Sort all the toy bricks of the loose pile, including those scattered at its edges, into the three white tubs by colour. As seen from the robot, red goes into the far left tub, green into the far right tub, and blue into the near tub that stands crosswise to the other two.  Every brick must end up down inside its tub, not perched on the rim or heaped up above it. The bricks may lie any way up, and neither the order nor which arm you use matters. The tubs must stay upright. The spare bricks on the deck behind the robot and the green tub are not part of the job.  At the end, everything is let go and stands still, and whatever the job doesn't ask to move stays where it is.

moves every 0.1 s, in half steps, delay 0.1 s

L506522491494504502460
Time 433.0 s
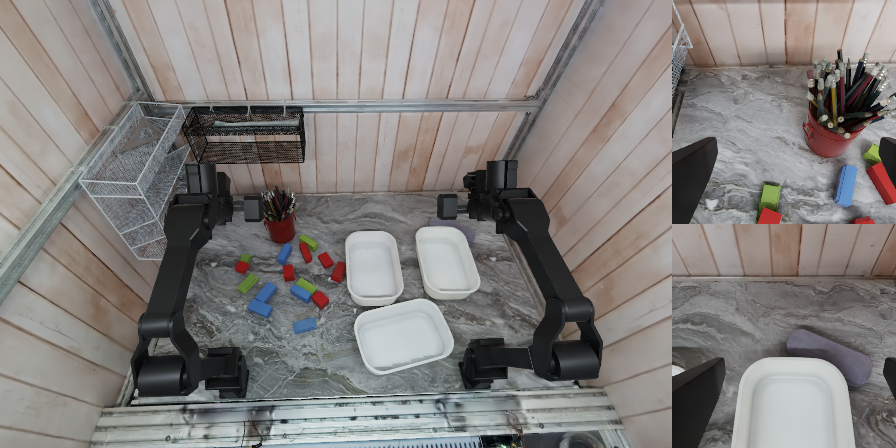C551 R583652392498568573600500502086 L430648388499565576600501501087

L510544480488506504460
L519580463472514509475
L526606448458520512500
L528620441445528514509
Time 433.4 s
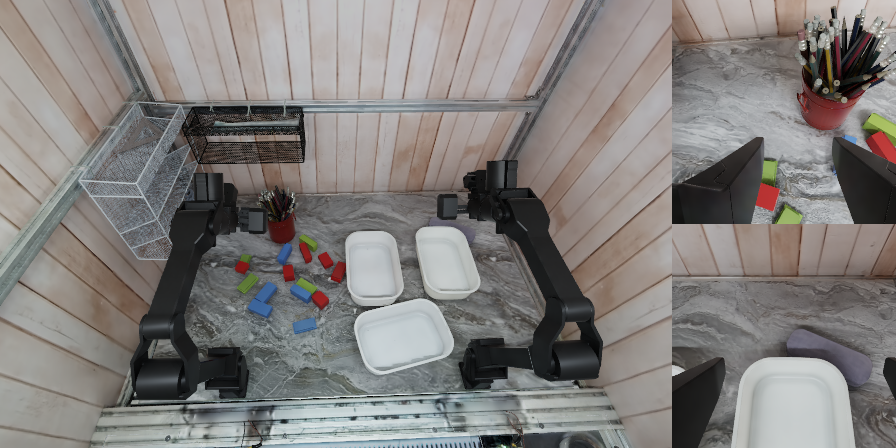C551 R583652392498568573600500502086 L433659383501574567600504494043

L528622441439532516500
L528620441438534514500
L527620439438534514500
L528618441444536512500
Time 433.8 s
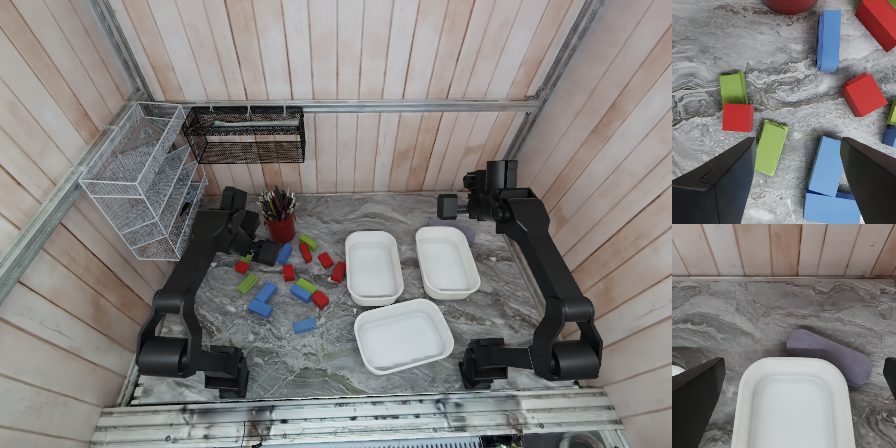C551 R583652392498568573600500502086 L439683371503595531595507469045

L526614442450536510500
L520588457468524507500
L515560471482516503500
L507530487493506500500
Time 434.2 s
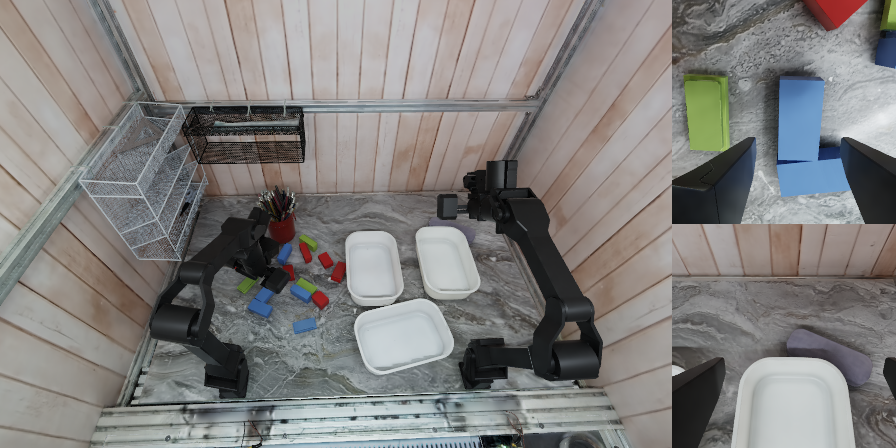C551 R583652392498568573600500502086 L444703360501600502586500449045

L501510494
hold
hold
hold
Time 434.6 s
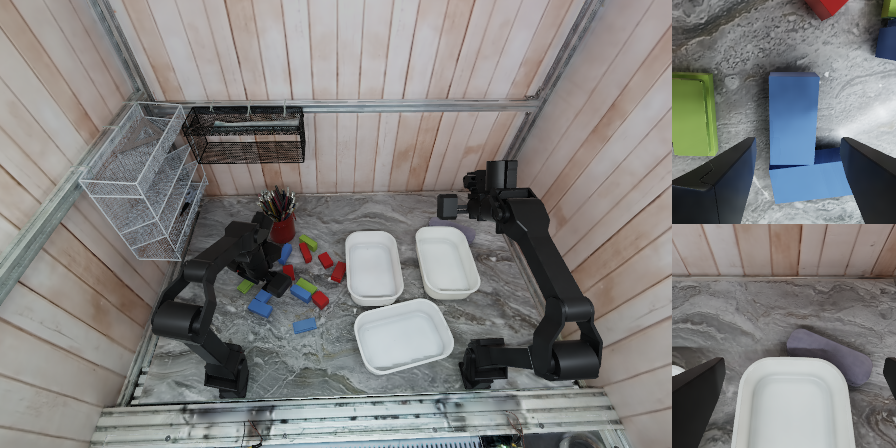C551 R583652392498568573600500502086 L444706359500600500585499448045

hold
L500530503
L498558504501502502500
L497564500
L498552501
L500530500500500500460
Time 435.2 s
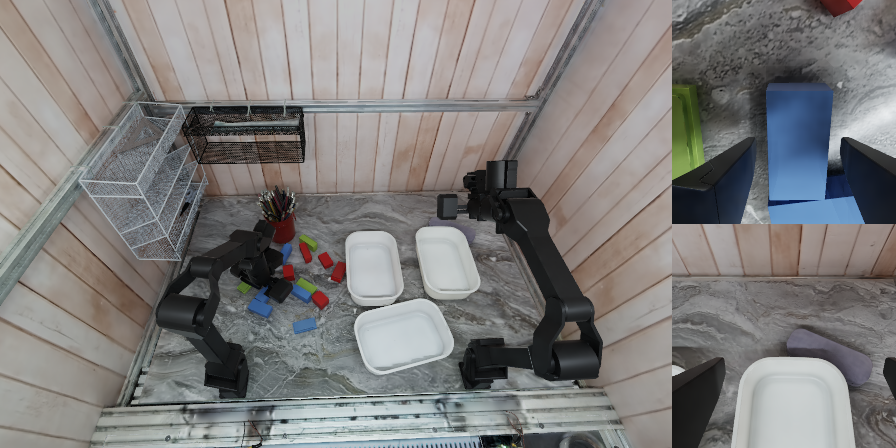C551 R583652392498568573600500502086 L444715360500600500585500447045

L500514500500500500460
L500502500500500500470
L499502498498500501474
L499502496498500501474
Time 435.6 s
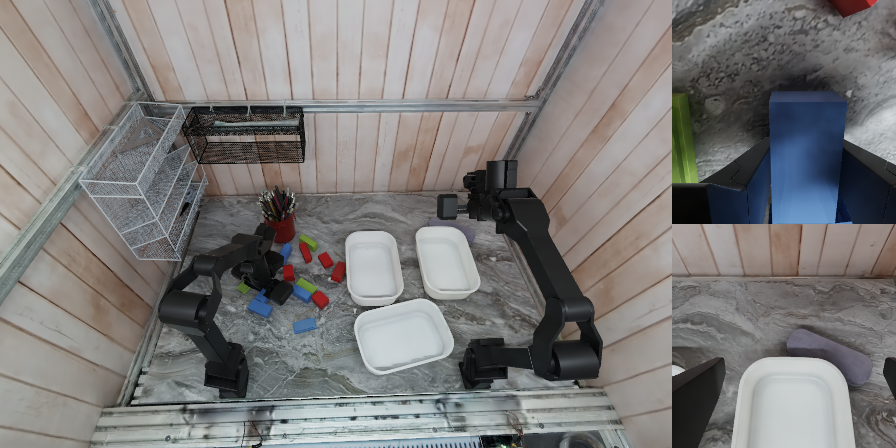C551 R583652392498568573600500502086 L444718360500600501585500447027

L499502498500500500474
hold
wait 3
L506480495498502501490
L513458490498506501490
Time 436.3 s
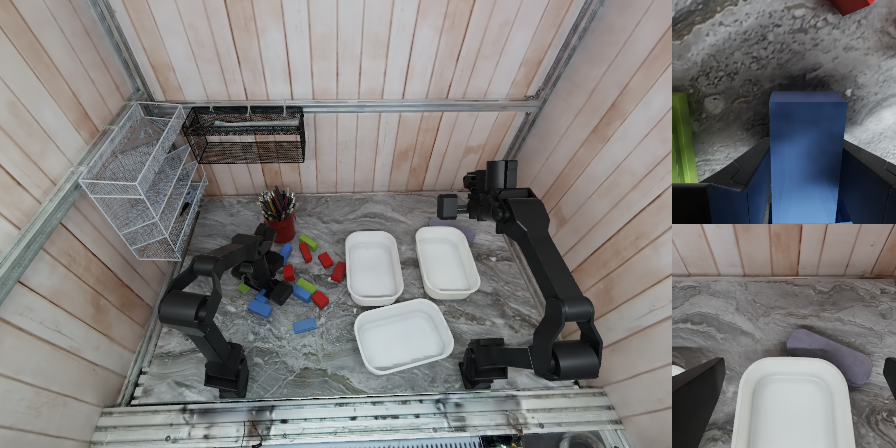C551 R583652392498568573600500502086 L444717360500600501585500447027

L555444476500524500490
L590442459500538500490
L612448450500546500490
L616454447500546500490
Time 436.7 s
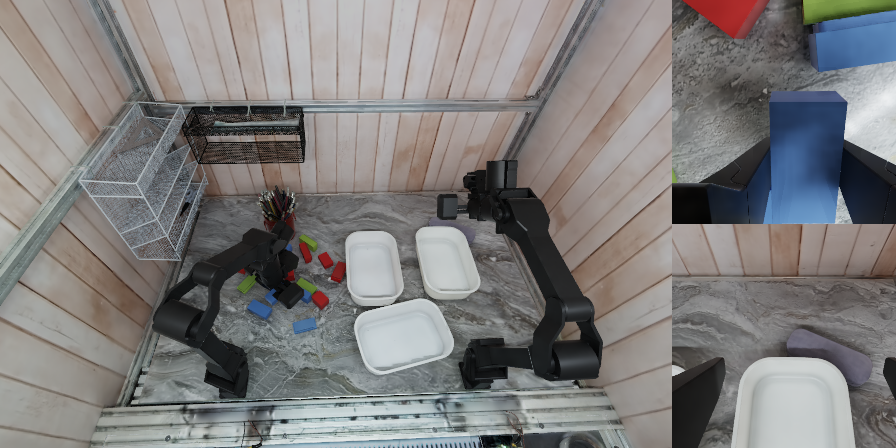C551 R583652392498568573600500502086 L456707354499600500573500432027

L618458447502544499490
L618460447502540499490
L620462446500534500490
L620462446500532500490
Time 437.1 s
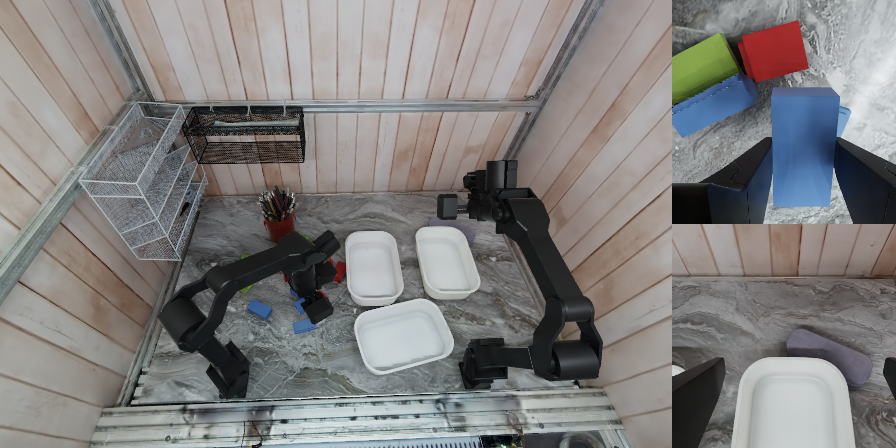C551 R583652392498568573600500502086 L480699344500600500550500413018

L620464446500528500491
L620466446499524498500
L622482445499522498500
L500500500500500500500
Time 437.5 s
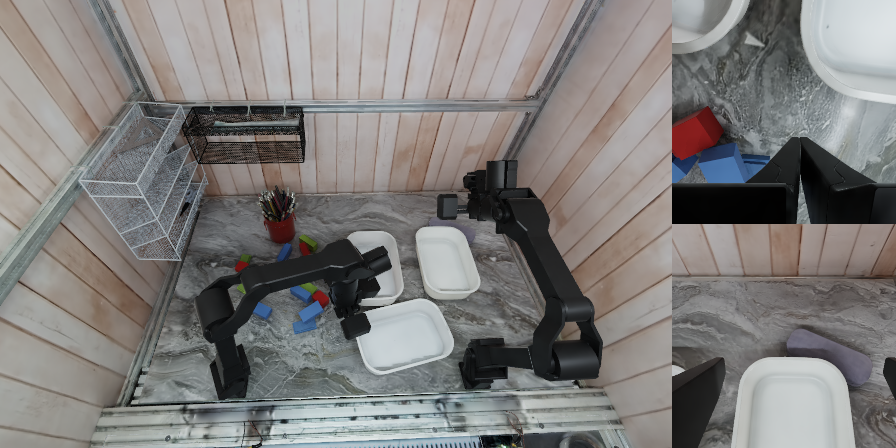C551 R583652392498568573600500502086 L505693333500600500532500405000

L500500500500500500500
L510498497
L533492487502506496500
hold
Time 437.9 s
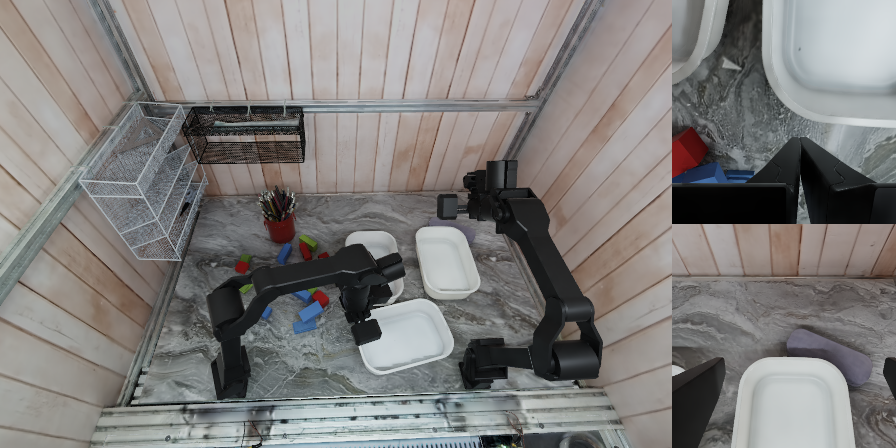C551 R583652392498568573600500502086 L508693331500600500531500405000

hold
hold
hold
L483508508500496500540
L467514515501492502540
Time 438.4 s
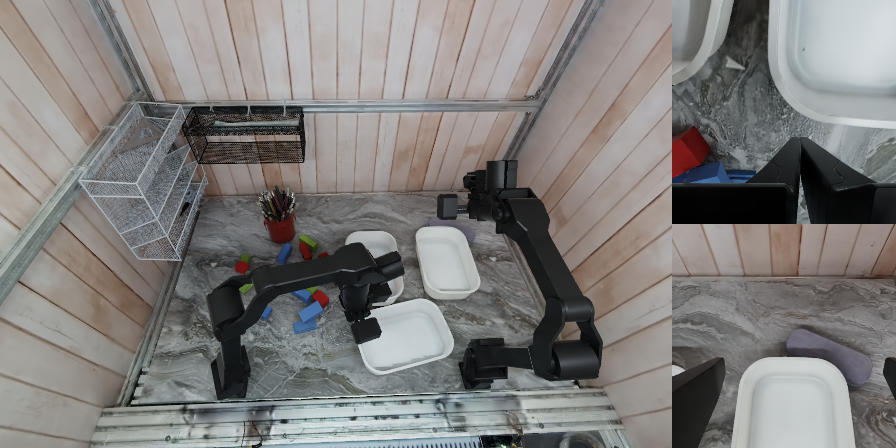C551 R583652392498568573600500502086 L507693332500600500531500405004

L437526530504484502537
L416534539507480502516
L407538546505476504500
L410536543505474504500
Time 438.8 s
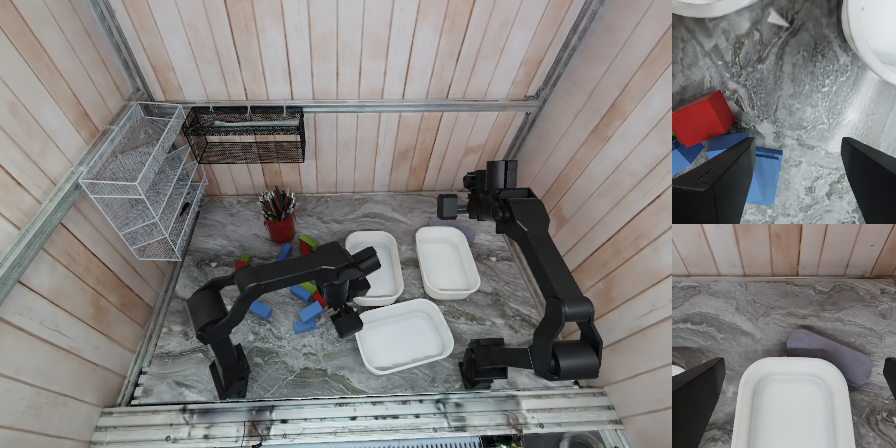C551 R583652392498568573600500502086 L494698338498600502542503409046

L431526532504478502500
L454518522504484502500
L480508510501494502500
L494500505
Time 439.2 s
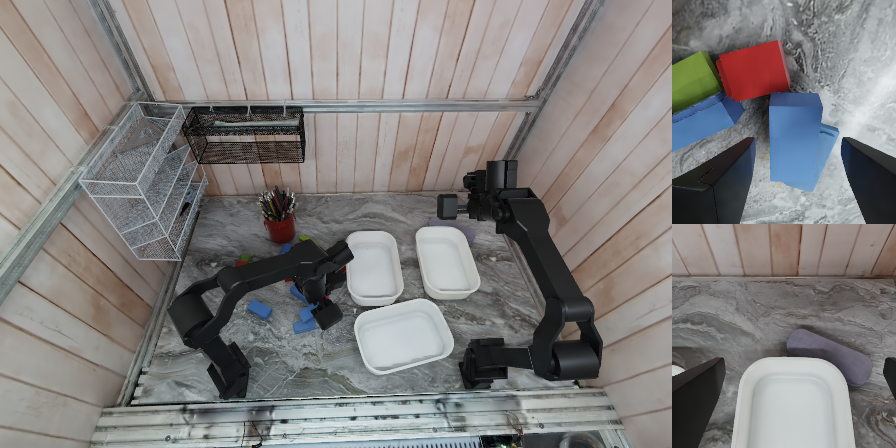C551 R583652392498568573600500502086 L482703344496600505554506416046

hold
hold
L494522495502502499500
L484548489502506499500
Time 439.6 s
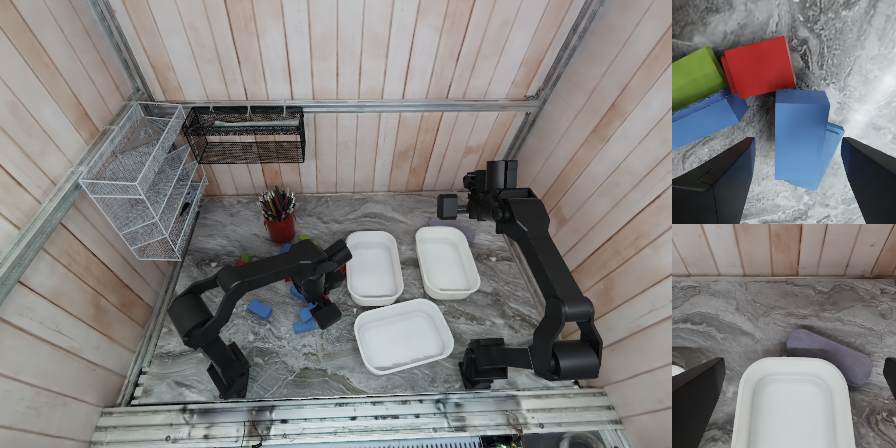C551 R583652392498568573600500502086 L481704344496600505554506416046

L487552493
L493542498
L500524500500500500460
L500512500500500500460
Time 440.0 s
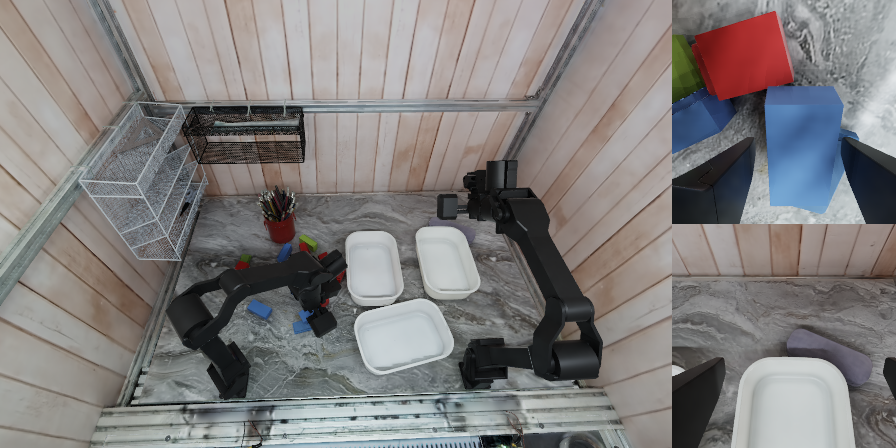C551 R583652392498568573600500502086 L479712343497600505551506414039

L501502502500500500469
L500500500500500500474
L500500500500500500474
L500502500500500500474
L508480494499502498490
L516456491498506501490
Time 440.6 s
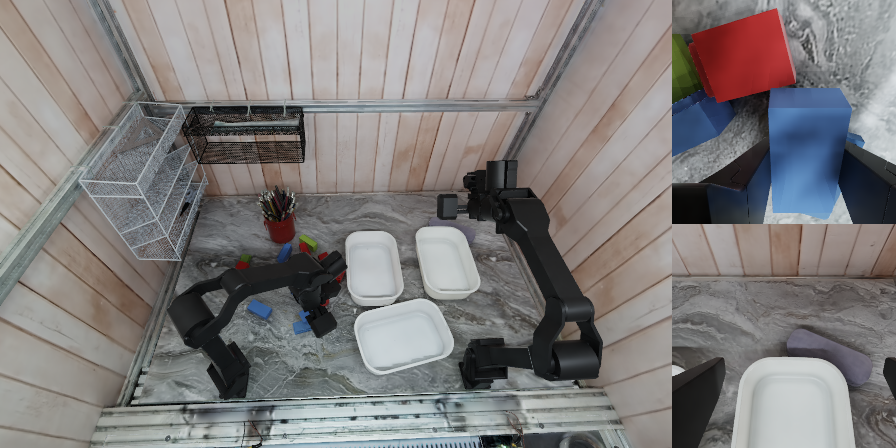C551 R583652392498568573600500502086 L479712343497600506551507414027

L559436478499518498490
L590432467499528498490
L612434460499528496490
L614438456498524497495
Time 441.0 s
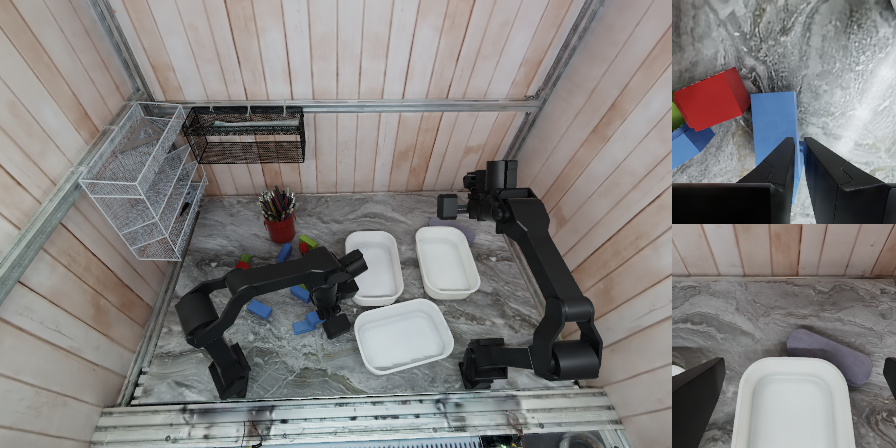C551 R583652392498568573600500502086 L492701338498600505539505408003

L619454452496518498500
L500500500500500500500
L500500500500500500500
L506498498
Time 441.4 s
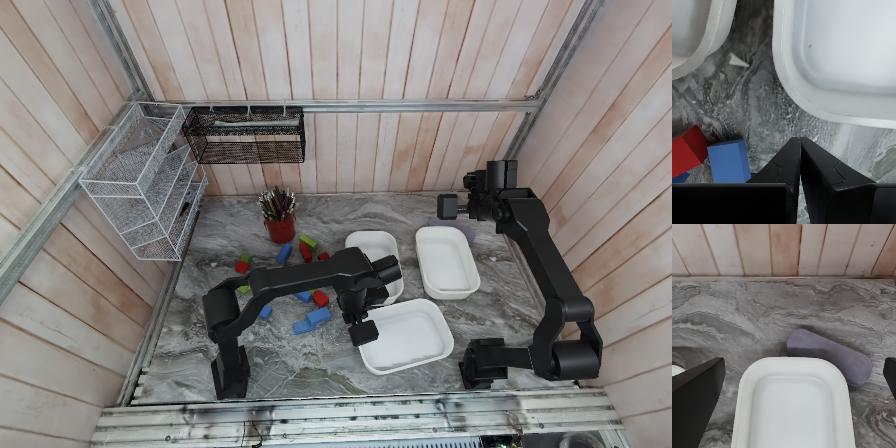C551 R583652392498568573600500502086 L505696333499600503532504405000

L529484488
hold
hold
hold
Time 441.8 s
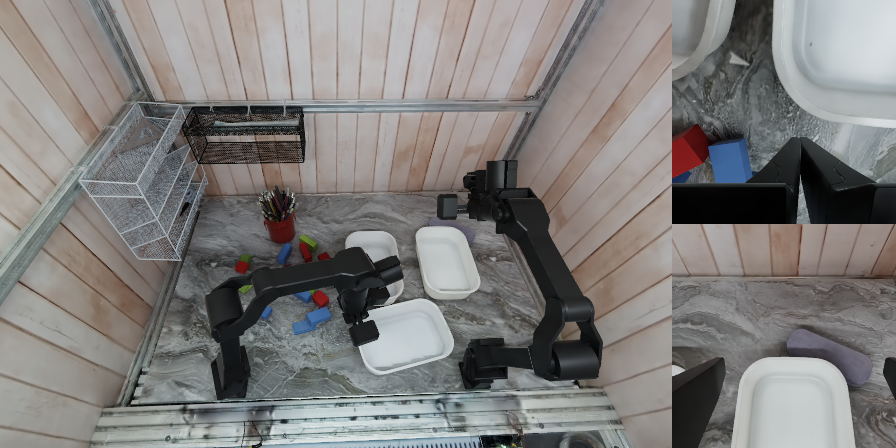C551 R583652392498568573600500502086 L507695332499600503531503405000

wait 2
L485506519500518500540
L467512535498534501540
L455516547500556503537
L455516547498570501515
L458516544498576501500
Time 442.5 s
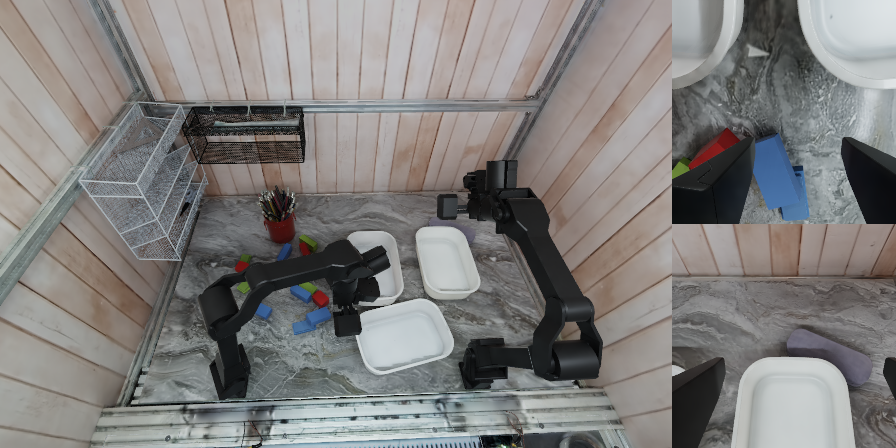C551 R583652392498568573600500502086 L500697339499600503503503400046

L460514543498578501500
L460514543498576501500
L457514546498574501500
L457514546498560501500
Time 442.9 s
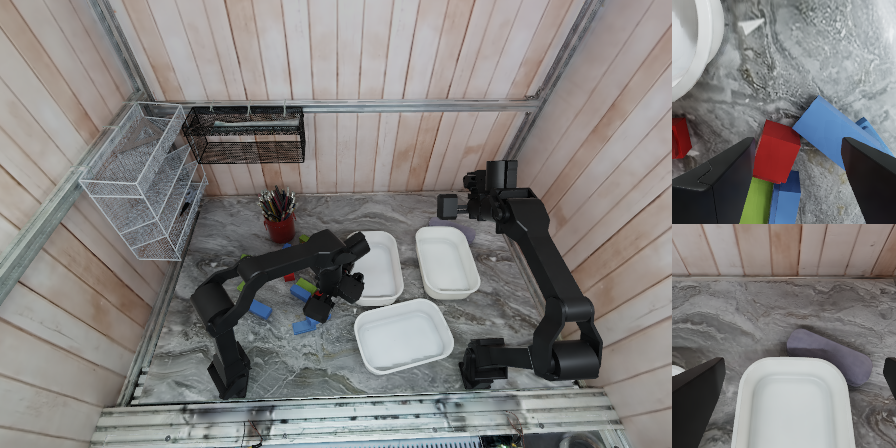C551 R583652392498568573600500502086 L493700348499600501452501413046

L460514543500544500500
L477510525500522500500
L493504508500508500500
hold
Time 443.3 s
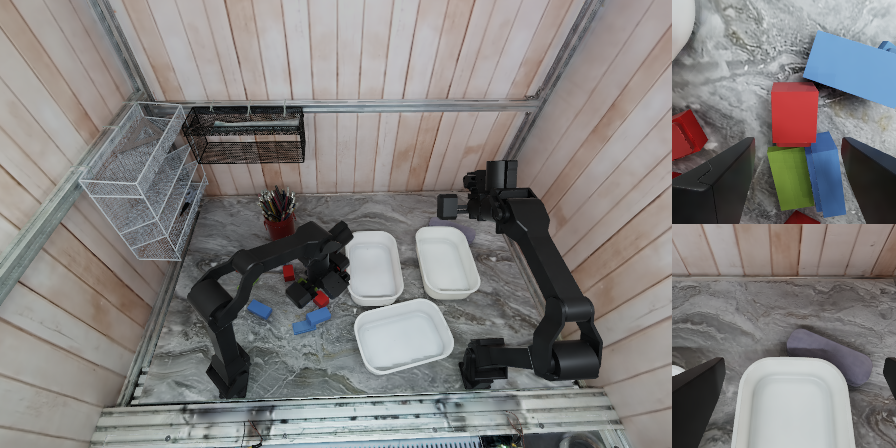C551 R583652392498568573600500502086 L487702354500600501430500428046

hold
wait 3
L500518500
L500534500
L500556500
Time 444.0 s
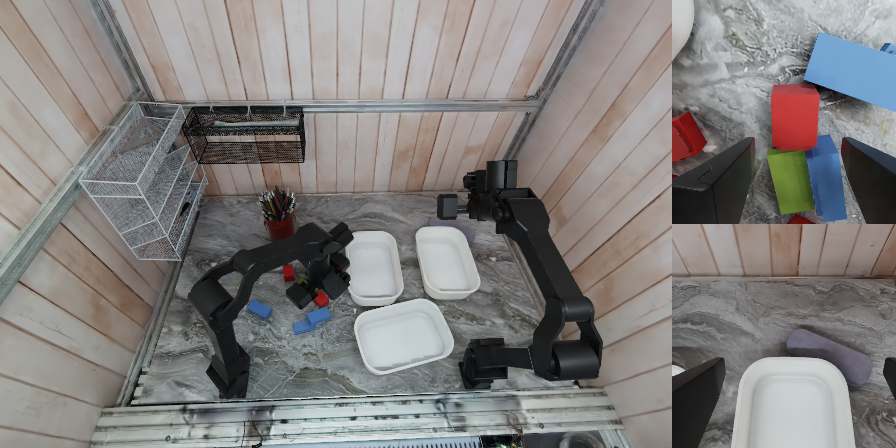C551 R583652392498568573600500502086 L487704354500600500430500428046

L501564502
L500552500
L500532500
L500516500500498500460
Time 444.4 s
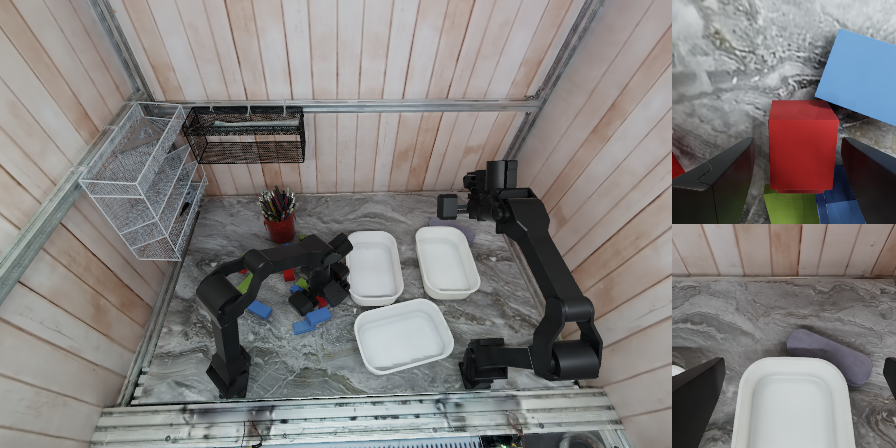C551 R583652392498568573600500502086 L487715355500600501430500428046

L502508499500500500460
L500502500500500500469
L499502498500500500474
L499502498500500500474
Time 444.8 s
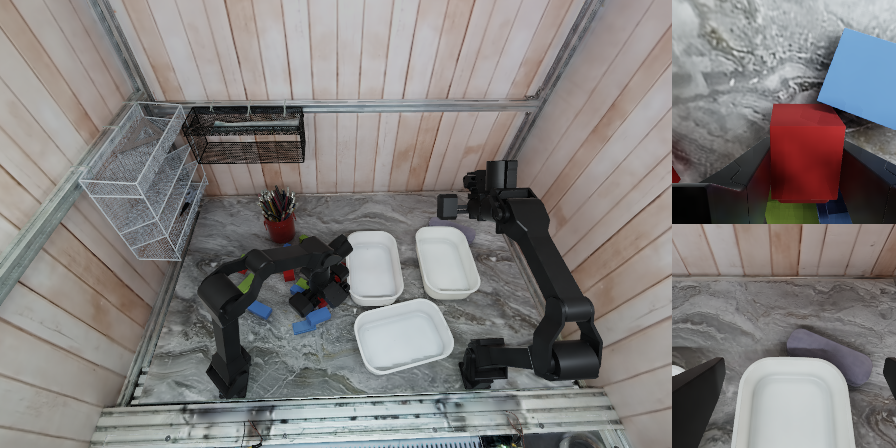C551 R583652392498568573600500502086 L487716355500600501431501428027

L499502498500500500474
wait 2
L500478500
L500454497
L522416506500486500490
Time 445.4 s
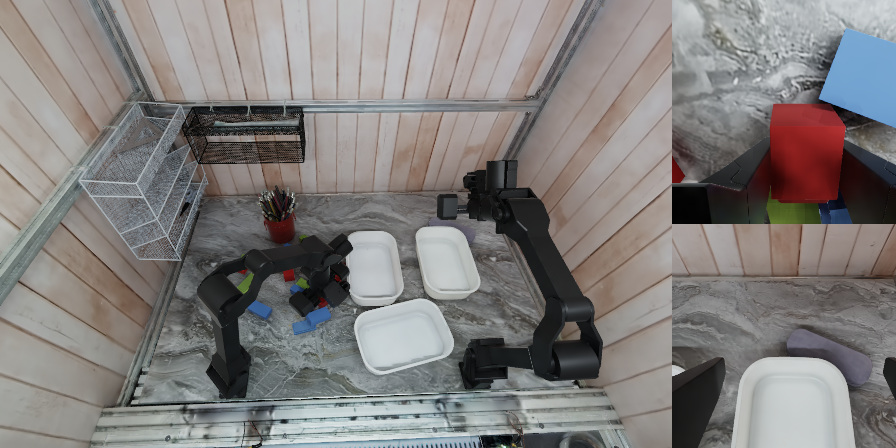C551 R583652392498568573600500502086 L487714355500600501431501428027

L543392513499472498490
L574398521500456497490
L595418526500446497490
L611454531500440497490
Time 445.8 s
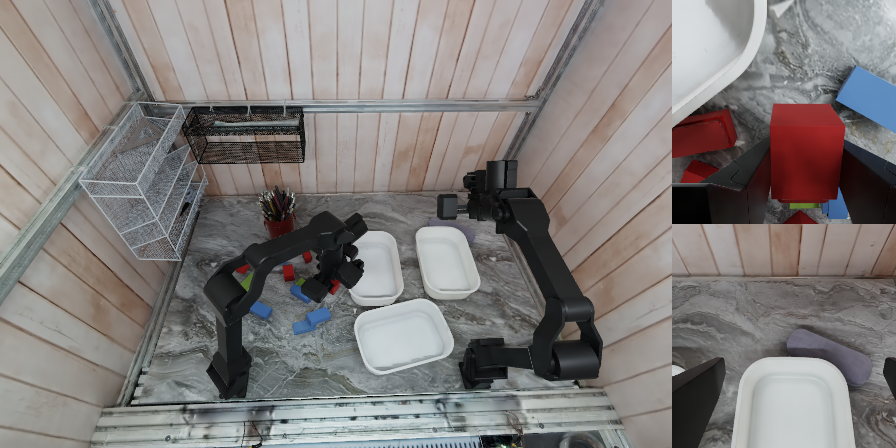C551 R583652392498568573600500502086 L497695358500600500448500415027

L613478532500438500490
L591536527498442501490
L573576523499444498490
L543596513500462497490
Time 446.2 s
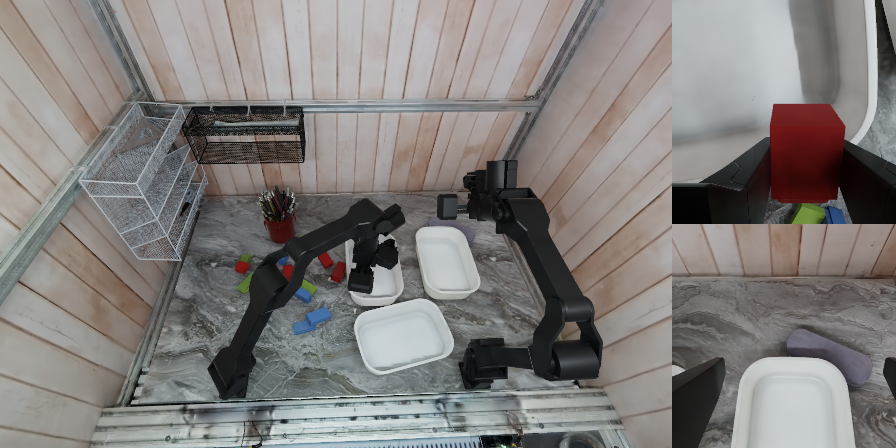C551 R583652392498568573600500502086 L517696363499600500487500401027

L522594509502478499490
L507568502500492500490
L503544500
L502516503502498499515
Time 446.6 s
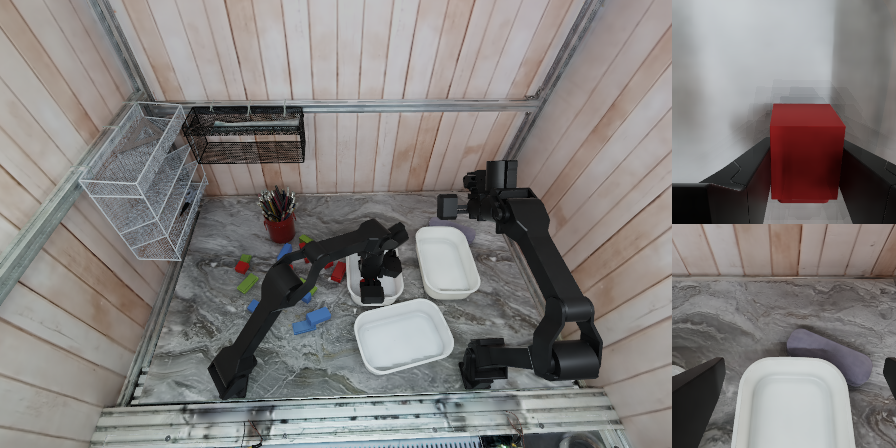C551 R583652392498568573600500502086 L521713364499600500502500400027

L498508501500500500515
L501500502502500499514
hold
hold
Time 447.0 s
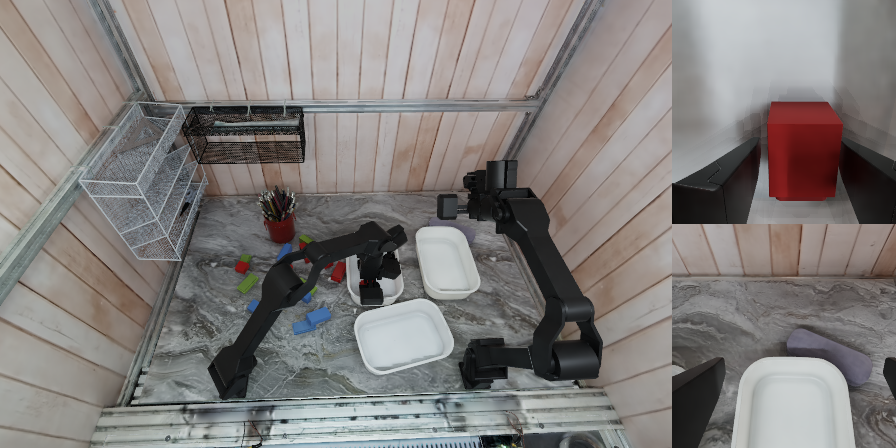C551 R583652392498568573600500502086 L521715364499600500502500400040

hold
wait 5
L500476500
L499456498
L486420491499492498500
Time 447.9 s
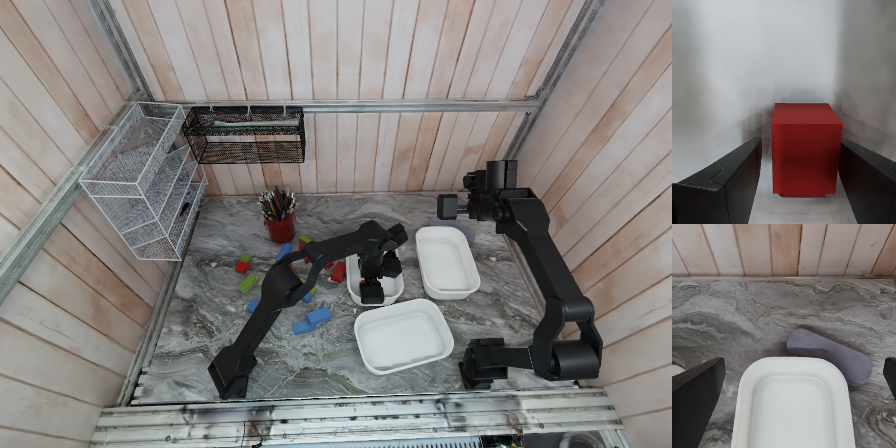C551 R583652392498568573600500502086 L521712365500600501502501400039

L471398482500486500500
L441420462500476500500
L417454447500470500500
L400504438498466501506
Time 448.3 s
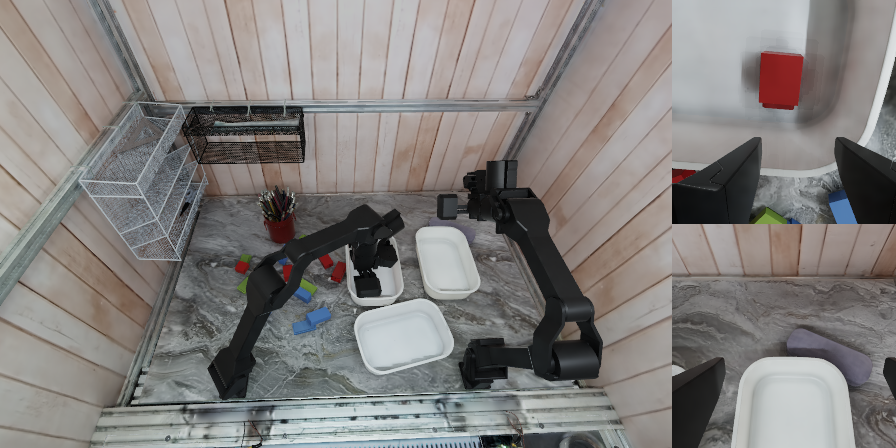C551 R583652392498568573600500502086 L513696359500600500513500401039

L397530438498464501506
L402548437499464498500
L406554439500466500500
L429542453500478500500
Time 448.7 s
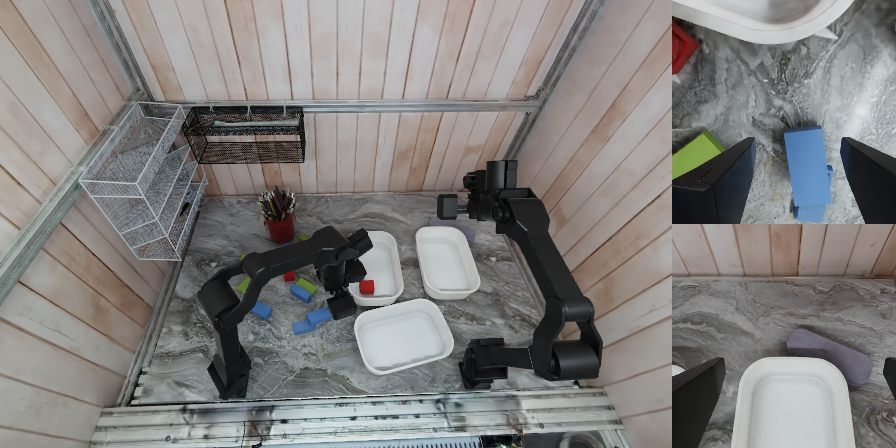C551 R583652392498568573600500502086 L492701347500600500537500407046

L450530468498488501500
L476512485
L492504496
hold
